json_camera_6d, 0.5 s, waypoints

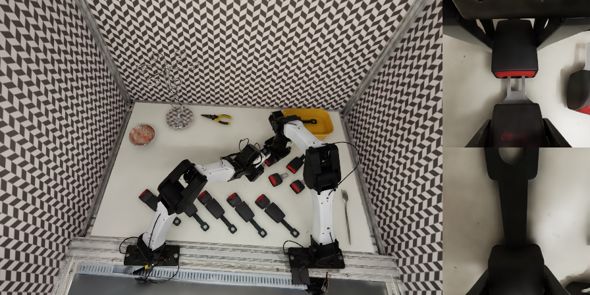R 237 45 1090, -7 57 82, 58 69 -43, 49. L 159 93 1055, 52 8 85, 57 70 -42, 50. Camera 971, 0 -53 -85
{"right": {"position": [0.237, 0.045, 1.090], "rotation": [0.811, -0.445, 0.381, 0.581, 0.693, -0.427], "gripper": 0.049}, "left": {"position": [0.159, 0.093, 1.055], "rotation": [0.631, -0.708, -0.318, 0.575, 0.701, -0.421], "gripper": 0.050}}

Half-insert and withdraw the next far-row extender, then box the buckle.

{"right": {"position": [0.237, 0.045, 1.090], "rotation": [0.811, -0.446, 0.380, 0.581, 0.695, -0.424], "gripper": 0.034}, "left": {"position": [0.159, 0.093, 1.057], "rotation": [0.630, -0.705, -0.326, 0.565, 0.704, -0.430], "gripper": 0.034}}
